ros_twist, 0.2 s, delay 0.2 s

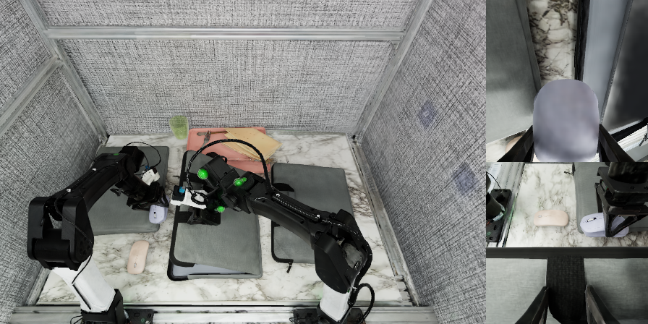R 246 92 188, -3 71 -71, 100 3 0, 35. L 332 232 90, -1 -34 -94, 4 -94 34, 57. Camera -116 -54 887, 63 0 -78, 0 -100 0

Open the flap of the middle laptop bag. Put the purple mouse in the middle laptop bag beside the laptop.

right_twist: {linear: {x: 0.000, y: 0.000, z: 0.000}, angular: {x: 0.00, y: 0.00, z: 0.00}}
right_gripper: {position: 0.021}
left_twist: {linear: {x: 0.003, y: -0.116, z: -0.047}, angular: {x: 0.00, y: -0.01, z: -0.05}}
left_gripper: {position: 0.046}
